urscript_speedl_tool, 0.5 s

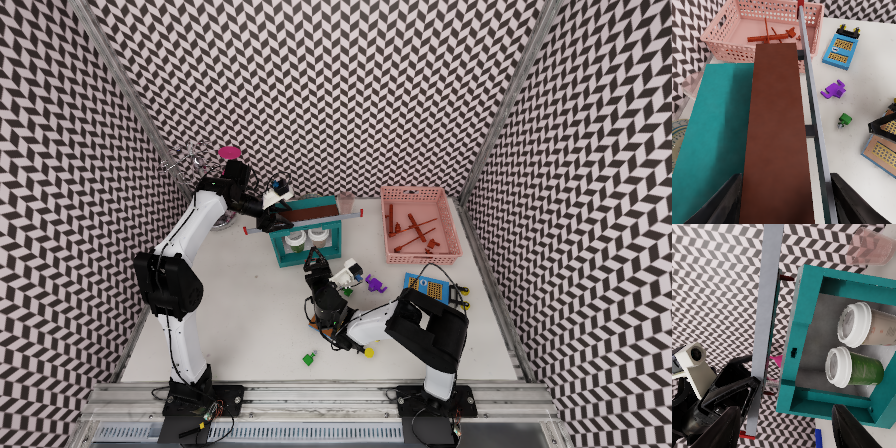R -63 677 442, -18 -4 98, 15 99 7, 63. L -149 638 556, 79 60 15, 18 1 -98, 58. Camera 878, -1 77 64, 100 1 0

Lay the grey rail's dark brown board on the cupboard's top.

speedl(in_tool([0.000, 0.000, 0.000, 0.00, 0.00, 0.00]), a=5) # right
rq_move(84) # right
speedl(in_tool([-0.002, 0.000, 0.000, 0.00, 0.00, 0.00]), a=5) # left
rq_move(209) # left
